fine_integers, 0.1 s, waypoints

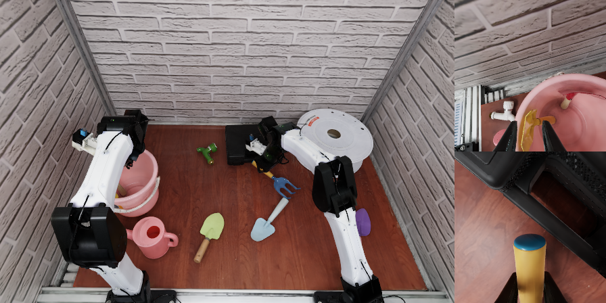R 469 -84 47, 10 18 -98, 68 -73 -6, 23. L 296 431 263, 2 73 -69, 96 -21 -19, 25. Camera -124 69 885, 63 -1 -78, 0 -100 2
46876,-8377,4654,-27939,-10981,-2398,2251,29600,43150,26268,-19514,-14437,-6482,2529

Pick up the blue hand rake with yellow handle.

45529,-4528,9845,-27392,-5640,-2646,0,28836,43368,26475,-19481,-14288,-6043,2560
